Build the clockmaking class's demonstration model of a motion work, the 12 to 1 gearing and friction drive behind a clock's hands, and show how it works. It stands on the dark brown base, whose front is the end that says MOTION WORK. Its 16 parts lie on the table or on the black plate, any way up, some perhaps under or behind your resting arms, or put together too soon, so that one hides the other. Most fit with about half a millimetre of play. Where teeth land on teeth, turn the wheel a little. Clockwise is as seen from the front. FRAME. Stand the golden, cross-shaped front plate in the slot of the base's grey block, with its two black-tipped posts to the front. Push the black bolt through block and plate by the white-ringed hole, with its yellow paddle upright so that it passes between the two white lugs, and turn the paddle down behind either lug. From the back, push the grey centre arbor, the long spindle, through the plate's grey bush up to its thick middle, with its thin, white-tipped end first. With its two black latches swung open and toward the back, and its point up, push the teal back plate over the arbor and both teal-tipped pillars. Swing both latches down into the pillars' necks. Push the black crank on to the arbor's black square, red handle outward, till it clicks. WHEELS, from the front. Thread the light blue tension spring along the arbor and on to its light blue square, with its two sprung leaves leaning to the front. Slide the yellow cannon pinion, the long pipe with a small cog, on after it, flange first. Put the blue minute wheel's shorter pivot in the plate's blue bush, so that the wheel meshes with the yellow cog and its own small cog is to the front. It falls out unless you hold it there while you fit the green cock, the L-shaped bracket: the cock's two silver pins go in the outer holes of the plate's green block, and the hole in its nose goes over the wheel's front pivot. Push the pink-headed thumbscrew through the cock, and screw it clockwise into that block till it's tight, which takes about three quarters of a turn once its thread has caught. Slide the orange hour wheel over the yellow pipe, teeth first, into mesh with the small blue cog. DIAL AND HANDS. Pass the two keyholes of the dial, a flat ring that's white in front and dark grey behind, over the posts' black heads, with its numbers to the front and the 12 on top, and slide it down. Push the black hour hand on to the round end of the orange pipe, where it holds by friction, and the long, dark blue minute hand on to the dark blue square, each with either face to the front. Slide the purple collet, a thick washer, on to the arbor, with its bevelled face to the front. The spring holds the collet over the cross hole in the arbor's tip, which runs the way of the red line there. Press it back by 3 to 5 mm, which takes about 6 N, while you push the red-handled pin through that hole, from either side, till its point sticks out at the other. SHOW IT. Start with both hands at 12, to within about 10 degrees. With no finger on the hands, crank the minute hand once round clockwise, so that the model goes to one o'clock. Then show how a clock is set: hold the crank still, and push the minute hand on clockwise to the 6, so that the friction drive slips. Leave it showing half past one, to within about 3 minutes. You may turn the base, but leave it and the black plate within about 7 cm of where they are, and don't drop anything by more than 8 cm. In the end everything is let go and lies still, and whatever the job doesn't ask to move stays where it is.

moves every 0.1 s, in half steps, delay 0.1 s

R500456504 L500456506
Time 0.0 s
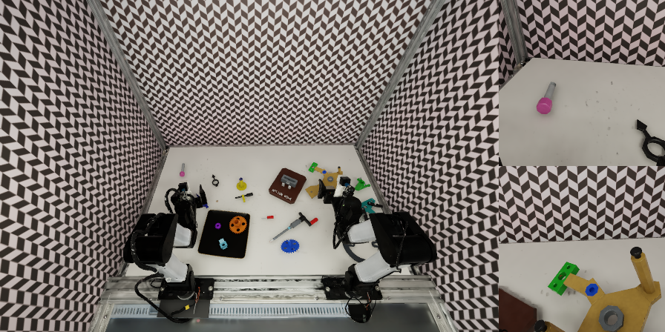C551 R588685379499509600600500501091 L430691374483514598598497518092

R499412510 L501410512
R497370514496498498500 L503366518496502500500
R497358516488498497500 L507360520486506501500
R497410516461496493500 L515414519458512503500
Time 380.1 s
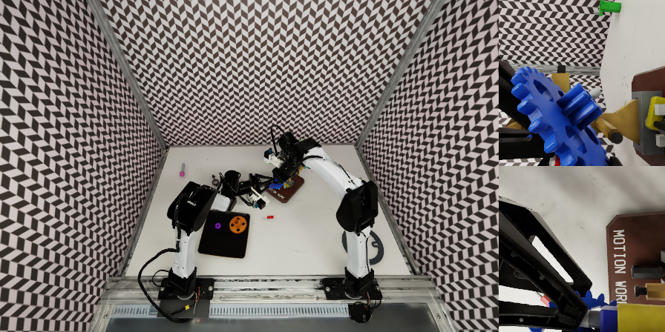C551 R527682376464593506569522569011 L522684380596507528497599488034

R481500509506496506490 L506472500512504493500
R477502512508496505490 L500474504512502493500
R477502512508496505490 L500474504512502493500
R496496502509494509490 L500476504510502495500
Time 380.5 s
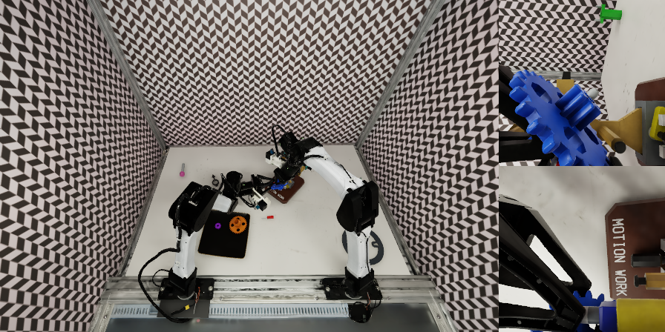C551 R528681376465594505569522568011 L523684379596505526497599490034

R514488495511492511490 L500476502508502495500
R531484486511488513490 L500480502506502498500
R542486477509486511490 L498492504
R550492470505486508490 L494506506496494502500
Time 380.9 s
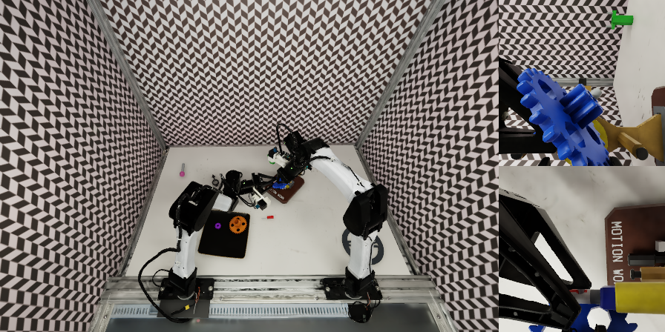C551 R530677375459591509566523571011 L525679378597500522501600496034

R560494468502488506490 L489518511490490505500
R568492465502488502490 L487524515488488507500
R574486465504490502490 L483526517486488507500
R560476464506488506490 L485530515486490507500
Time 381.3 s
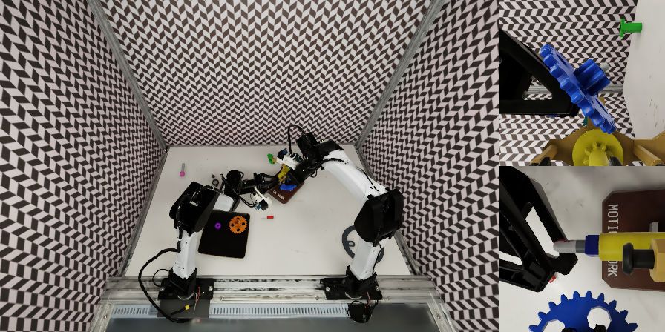C551 R541677371457590507563525573011 L526677376598498520502600499034

R542466465511486509490 L485530515486490507500
R528464468509486511490 L487528513488492507500
R514474473507488510490 L492528505490494505500
R510482475505488510490 L502526496490500505500
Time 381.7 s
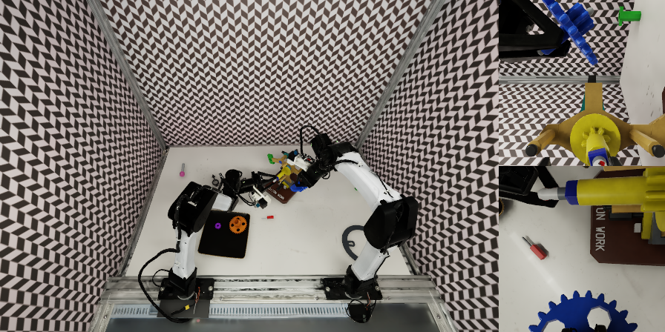C551 R548674369455589509561523576011 L524677379597499525502600498034

R510486475503490508490 L507524489492504505500
R510482477503492510490 L507520487494506504500
R510478477505492510490 L507516487496506502500
R510478477505492510490 L507514489496506502500
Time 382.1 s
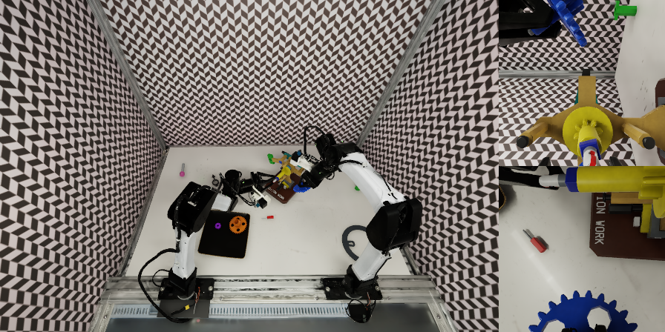C551 R550673368454588509559524577011 L523679379596501527500600495034

R510480475505492508490 L506510494
R508480477505492508490 L504508496
R503484480503492508490 L504506496
R497486482503494508490 L504506498
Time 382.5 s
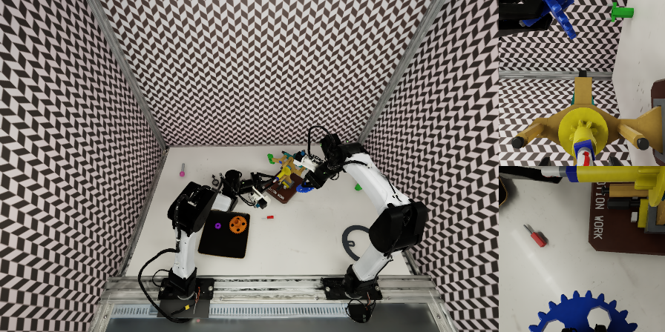C551 R553672366452587509558523578011 L523680379596502526500600494034

R495488482503494508490 L502504498
R493488484503496508490 L502504500
R495488484502496506490 L502504500
R495486486502496506490 L502504500
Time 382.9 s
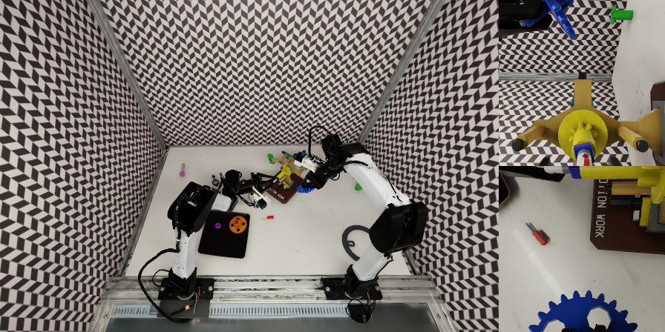C551 R553672366452587508557524579011 L523680379597502525500600494034

R495486490502496506490 L502504502
R495492492 L502504502
R498500496
hold
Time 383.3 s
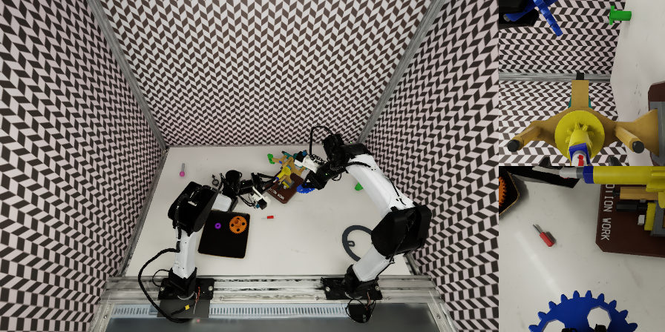C551 R552670364449586509555524580011 L523681379597502525499600493034

L500496502
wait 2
R506498498498502498490 L500496502
R515494491494504494490 L500496502
R519490489491506493490 L500496502
R516490493496504494490
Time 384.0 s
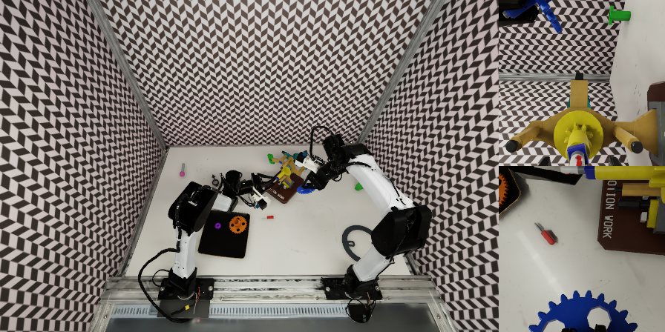C551 R553670363450586507556527579011 L523681379597502525499600493034

R510488499
R506492504
R504492506
R505492508504502496490
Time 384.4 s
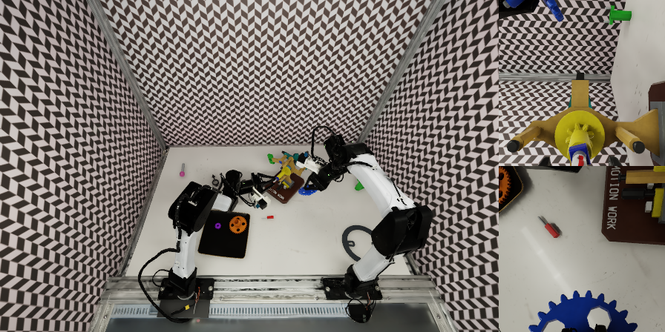C551 R554670362450586505556528578011 L523680379597502525499600494034

R505490508504502496490
R505492508
R504494506
hold
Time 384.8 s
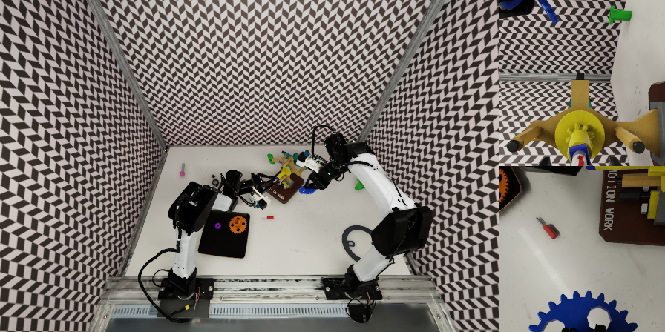C551 R554669363451587507557526578011 L523680379597502525499600494034

hold
hold
hold
hold
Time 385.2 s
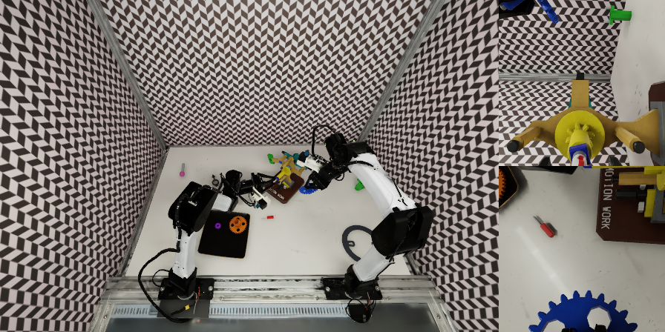C551 R555669363452587507557525578011 L523680379597502525499600494034

R496530498500506502490 L488500497
R492560495500512504490 L474500496
R491588491498516504490 L465500490
R491592493502518506490 L449500484
R486586497509518507490 L436494478
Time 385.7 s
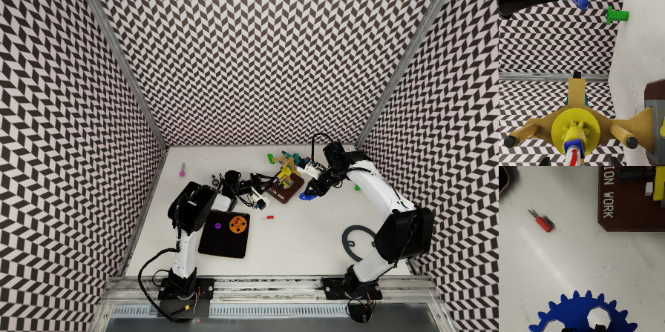C551 R556681359452588506562529572011 L521683378597504525498600491034

R484582495511518507490 L432482475
R483576493511516509490 L452474479508502497500
R486570495511514509490 L475474482508504497500
R488562495511512507490 L491478485508504497500
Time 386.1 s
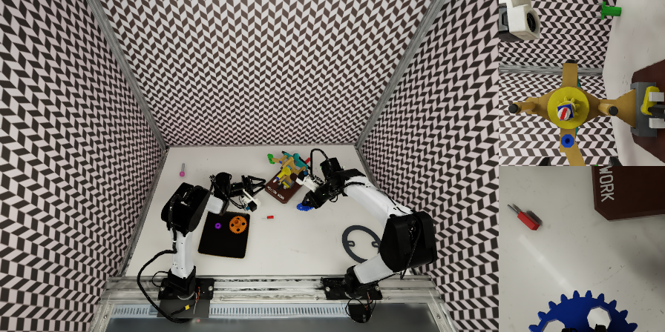C551 R555694355451587510568531567011 L513683377596504526498600491034

R488550497511510507490 L493484484506502498500
R488532501511506507490 L493484486
R490526505510504505490 L493486488
R490524505508502503490 L495486492
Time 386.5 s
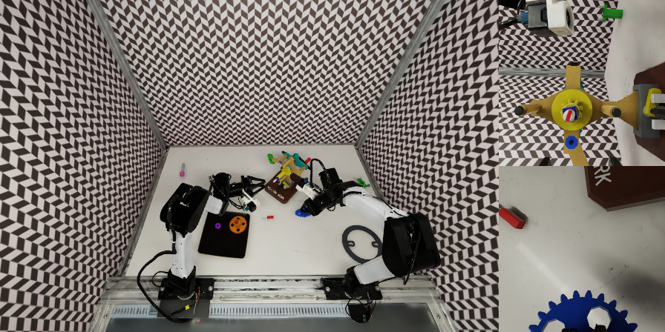C551 R555701353450585514570530564011 L513682376597503525499600492034

R492528501506500504490 L496488496
R492528497 L496496498
R494528496
R492528497
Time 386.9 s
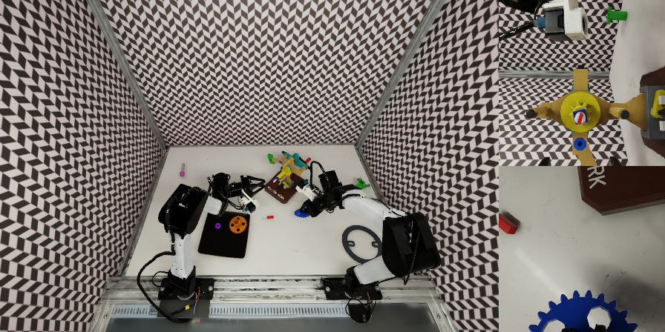C551 R555704354449585517571530564011 L512680375597502525499600494034

R494530494
R493532492
R493530490
R493526492
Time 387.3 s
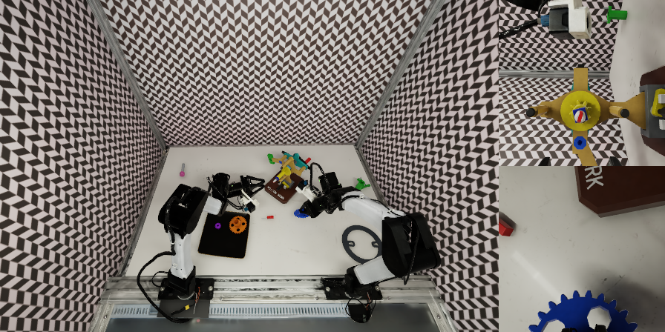C551 R555705354449584518571529565011 L512680375597502525499600494034

R493524490
R493522490
R493522488
R495524488
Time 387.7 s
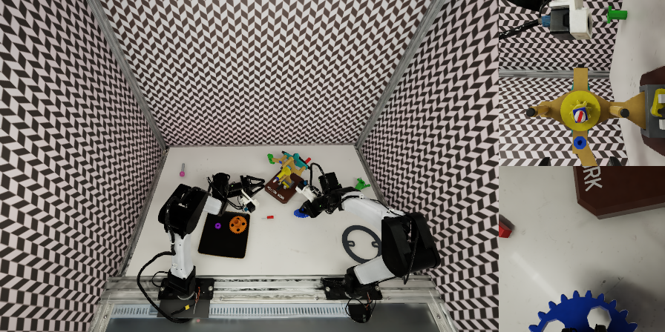C551 R554705354449584519571528565011 L512680375597502525499600494034

R495520490
R498510494
hold
hold
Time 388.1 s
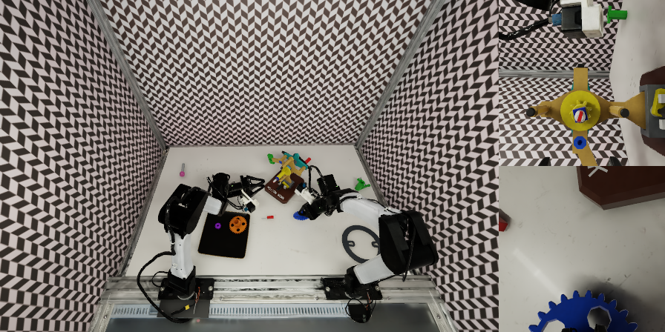C551 R554708353449584517570529565011 L512680375597502525499600494034

hold
hold
R498504500
R496510502502500502490
R496514500
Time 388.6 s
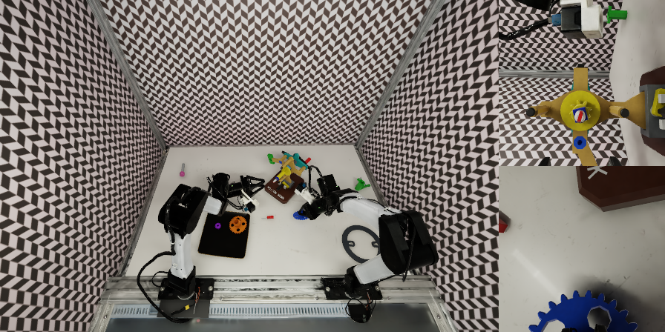C551 R554708353449584517570529565011 L512680375597502525499600494034

R498518496498500500490
R498514498
R498508502
R500504502
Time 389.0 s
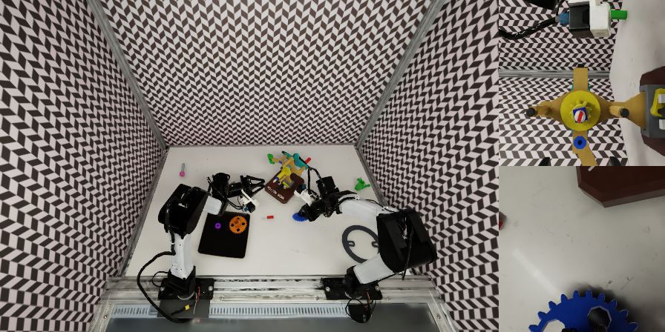C551 R554711353449584517570529565011 L512680375597502525499600494034

hold
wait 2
R500502500500500500517
R500500500500500500517
R500498500500500500514
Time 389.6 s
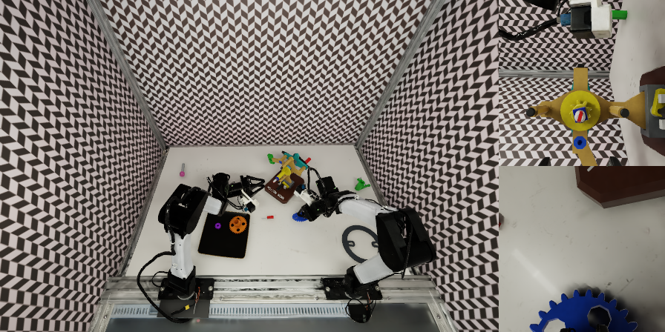C551 R554711353449584517570529565027 L512680375597502525499600494034

hold
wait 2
R511486487496498498500
R522474474492498499500
R544444495498502498500
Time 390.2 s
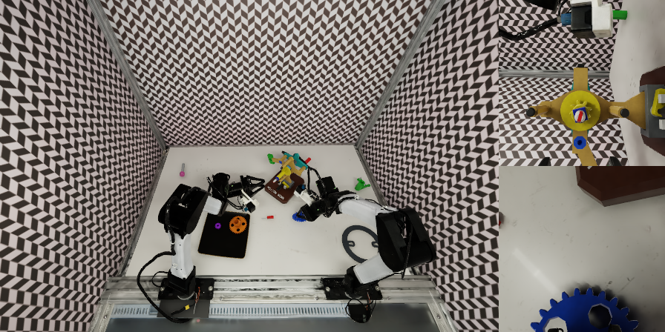C551 R554711351449585514570531564027 L512680375597502525499600494034

R560412524508506497500
R546420533512506499500
R523446518508500499500
R508478495
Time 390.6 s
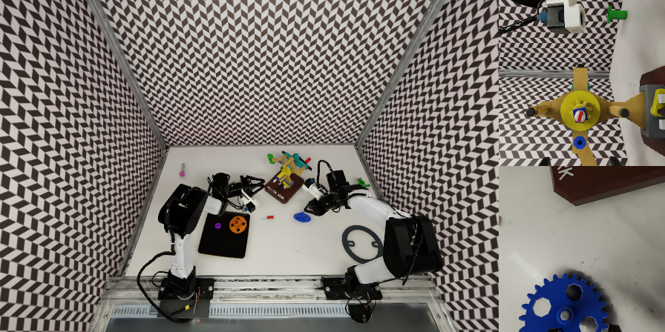C551 R561702355451585520574528561027 L512680375597502525499600494034

R501488492
R502484500
R500484504
R500484506
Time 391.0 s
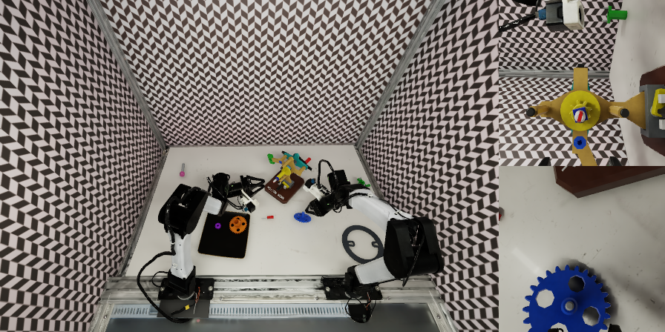C551 R562702353451586517573529562027 L512680375597502525499600494034

R500486506
R500490504
R500492504
R500496502
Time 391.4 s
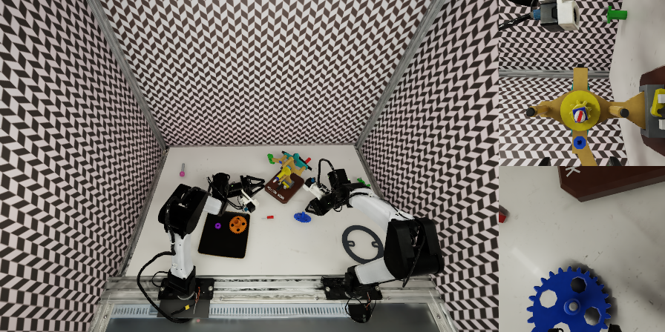C551 R562700354451585518572529563027 L512680375597502525499600494034

hold
hold
hold
R518492523502504496523
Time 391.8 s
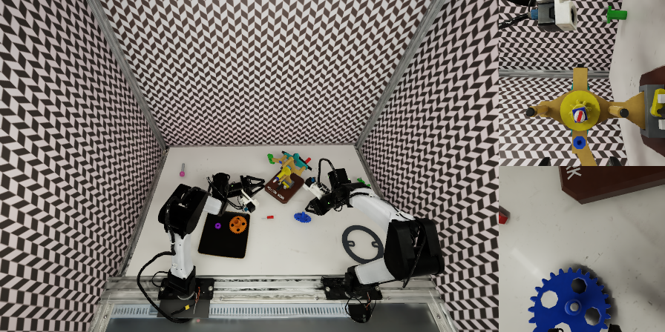C551 R562700354451585518572529563027 L512680375597502525499600494034

R537484545501510492523
R555478564501514490513
R545496547497510488500
R551512537493510486500
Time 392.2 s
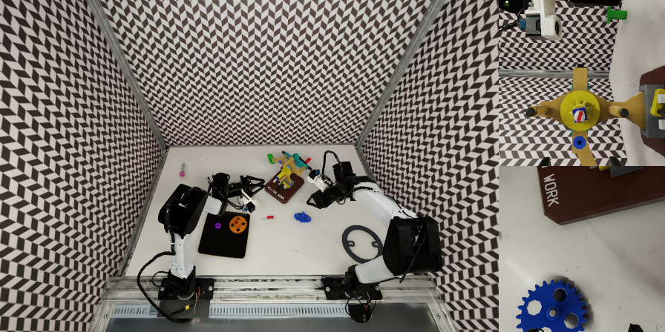C551 R567693364452584525576525560050 L512680375597502525499600494034

R557516534491510485500
R568510549491514483500
R557510538493512484500
R559512534493510484500
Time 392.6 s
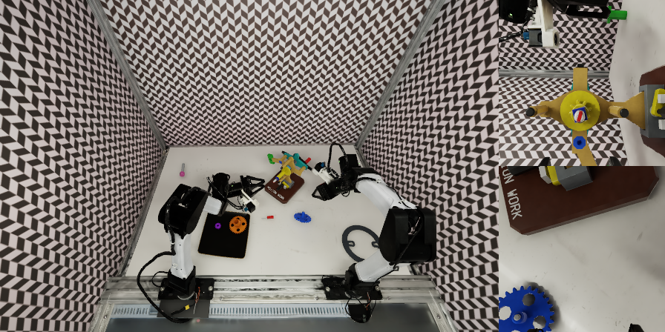C551 R575692371458586528580521556050 L512680375597502525499600494034

R564514530491510483500
R577512543489514483500
R562516532491512485500
R564518526489510485500
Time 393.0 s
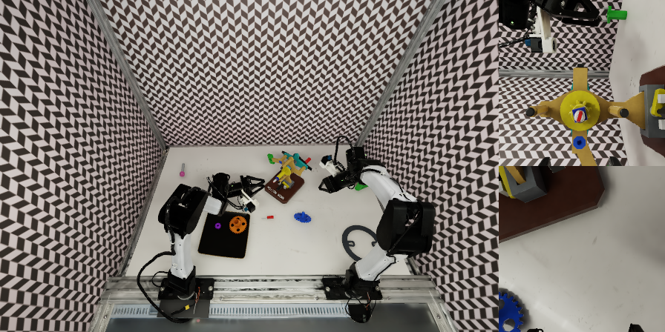C551 R584689378464588530584517551050 L512680375597502525499600494034

R570520521487510485500
R583516534489512483500
R568520523489512487500
R569522515487510487500
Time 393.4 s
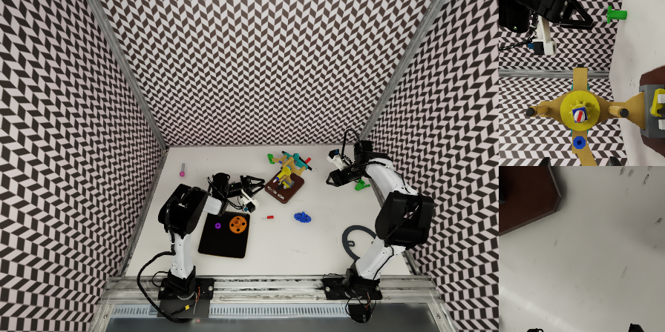C551 R593688384470590532588513546050 L512680375597502525499600494034

R573524513487510485500
R588522524487512485500
R569524513487512487500
R573526509485512487500
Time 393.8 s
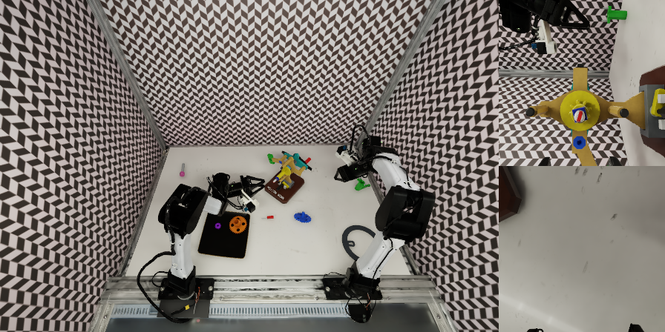C551 R604687388476591532591510541050 L512680375597502525499600494034

R575526505485510487500
R591524512485512485500
R573528505487510487500
R574532499485510487500
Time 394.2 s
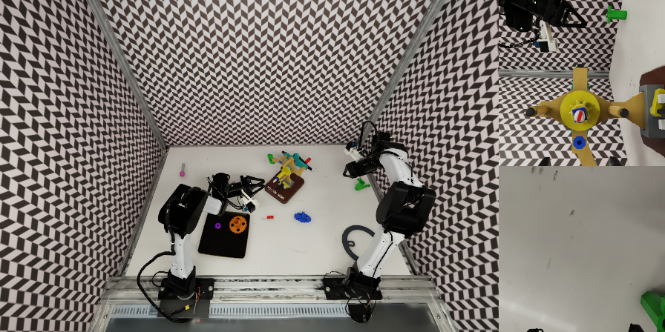C551 R615686391482593532593506536050 L512680375597502525499600494034

R568532495483510489500
R572530501485510489500
R568532497485510489500
R553534490483508491500
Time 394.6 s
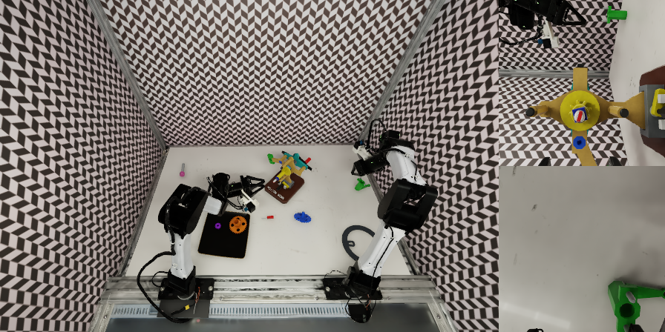C551 R623685392486594531594503533050 L512680375597502525499600494034

R540540493485506493500
R530546496486504495500
R528550496488504495500
R530548496488504495500
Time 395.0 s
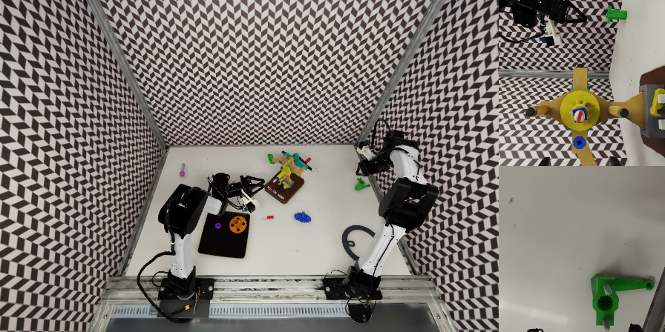C551 R628687392488595529595502530050 L512680375597502525499600494034

R530546498490504495500
R528546500490504495500
R528544504492504495500
R528542504492504495500
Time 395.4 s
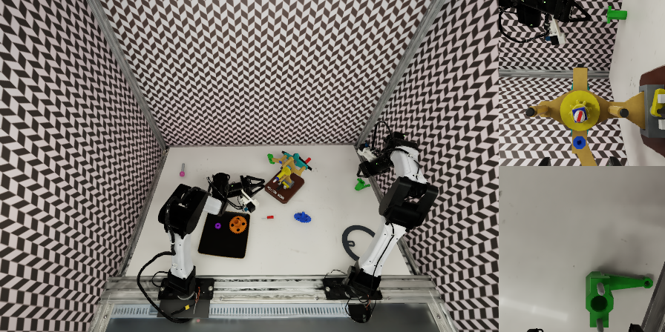C551 R629690392489596527595503530050 L512680375597502525499600494034

R524536502494504494500
R520532503494504494500
R518530501494504494500
R516530499494504494500
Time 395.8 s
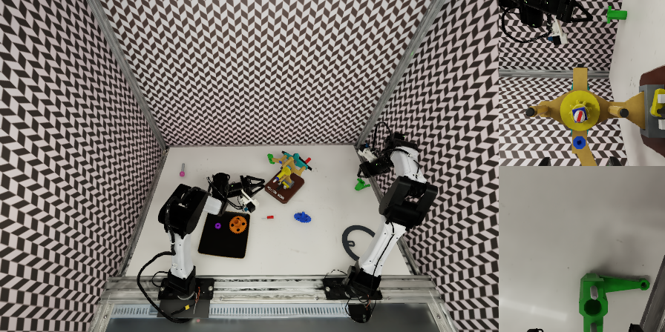C551 R631691392490596528596502529050 L512680375597502525499600494034

R516530499492504495500
R514530499492504497500
R512528497492502497500
R508520497
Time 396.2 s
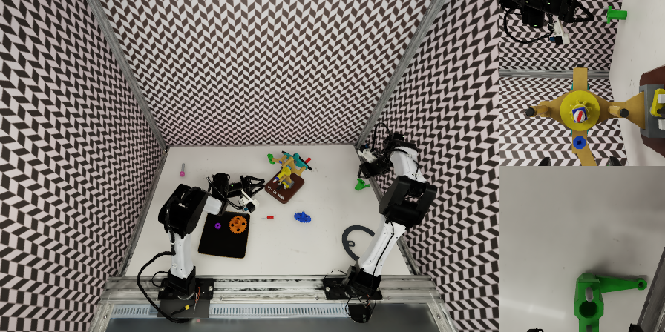C551 R632693392491596526596501529050 L512680375597502525499600494034

R506506500
R504498500
hold
hold
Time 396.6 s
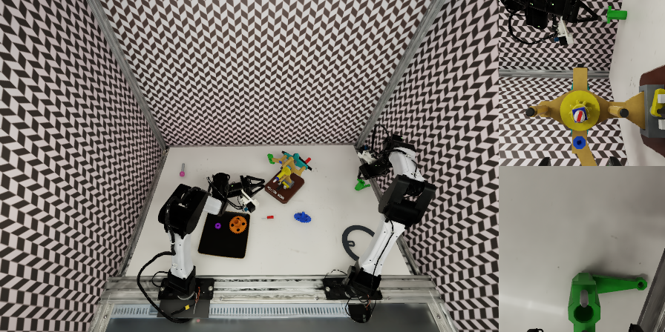C551 R633695392492597524596501528050 L512680375597502525499600494034

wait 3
R499512508502500500500
R499524516504500500500
R499524514
R495538510
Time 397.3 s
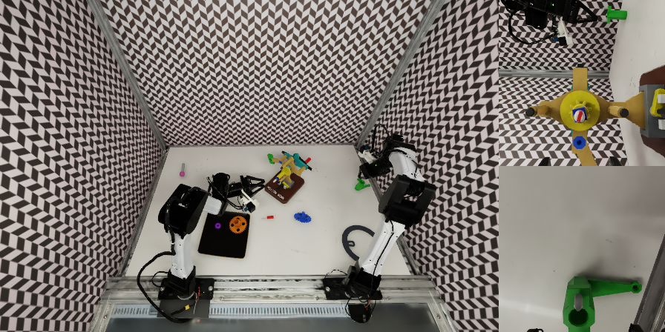C551 R634695394494596527596498528050 L512680375597502525499600494034

R490546507
R488548505
R490540503
R490534501
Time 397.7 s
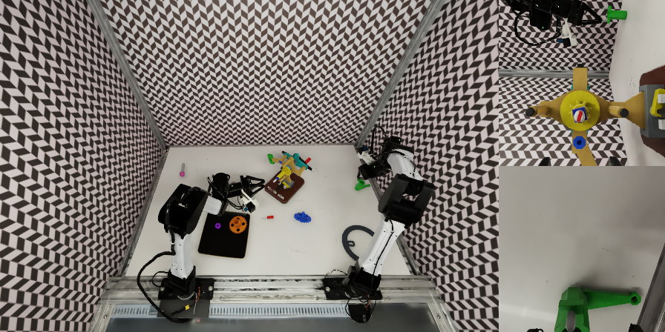C551 R634699395494596527596498528050 L512680375597502525499600494034

R488532499
R488534497494500504500
R486536497494500504500
R486536497494500504500
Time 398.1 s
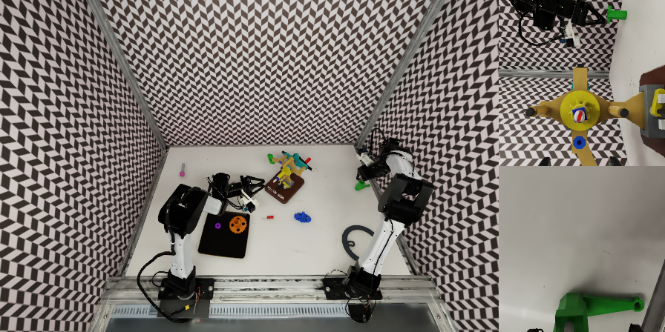C551 R634701395494596527596499528050 L512680375597502525499600494034

R484530497494500504500
R484526497494500504500
R484522497494500504500
R484520497
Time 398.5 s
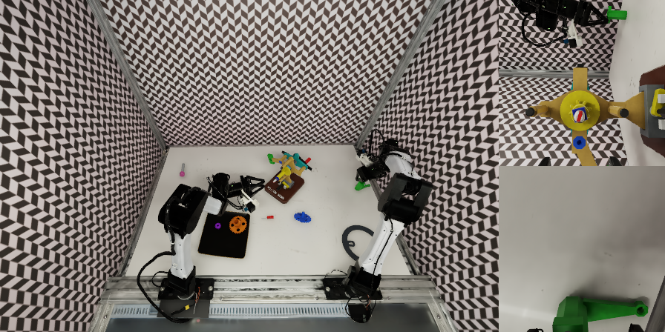C551 R634703395493596526596499528050 L512680375597502525499600494034

R484518497
R484516497
R486516497
R488512497
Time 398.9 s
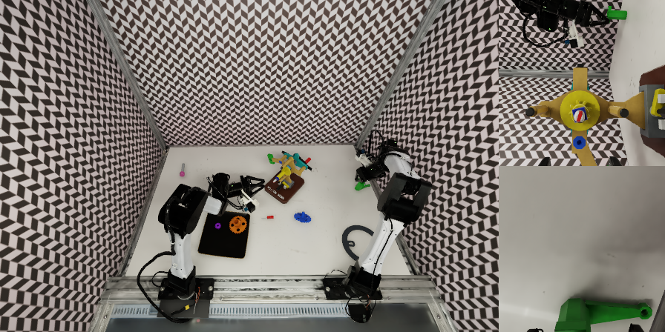C551 R633704395493596525596500528050 L512680375597502525499600494034

R494508496
R498504498
hold
hold
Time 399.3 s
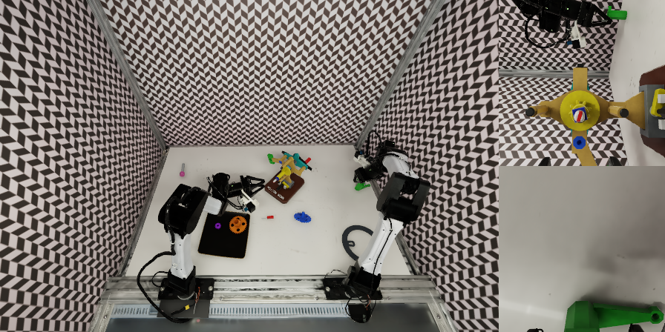C551 R632705395492597524596501528050 L512680375597502525499600494034

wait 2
R500498500502500500460
R500498500502500500460
R500498500502500500469
R500496500502500500477
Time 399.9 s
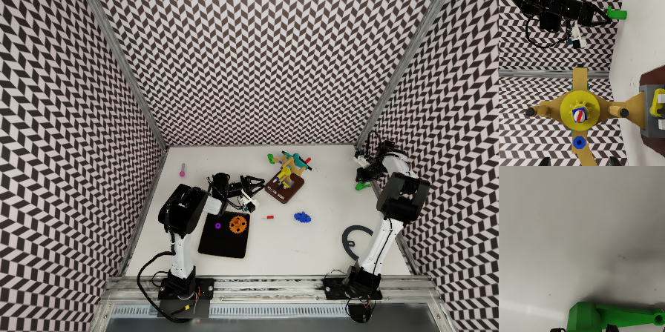C551 R632706395492597524596501528024 L512680375597502525499600494034

R500496500502500500477
R500498500502500500477
hold
hold
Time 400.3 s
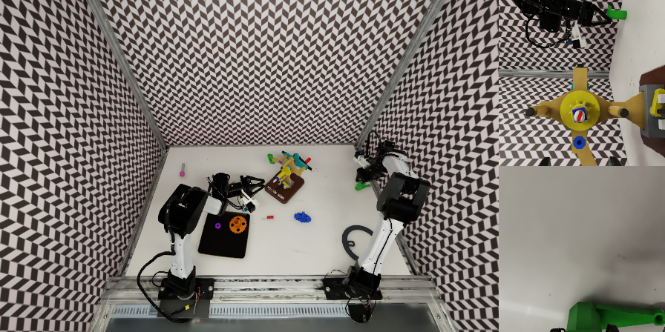C551 R632705395492597525596501528024 L512680375597502525499600494034

hold
hold
R500498500500500500527
R500498500500500500527
R500498500500500500523
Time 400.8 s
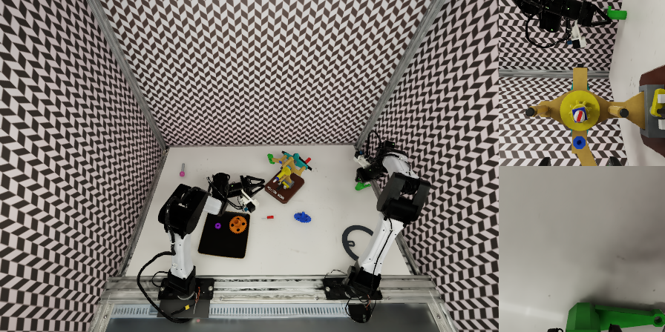C551 R632706395492597525596501528039 L512680375597502525499600494034

R500494500
R502494502
R502494502
R502494502
R502494502
R502494502
R502494502
R502494502
R502494502
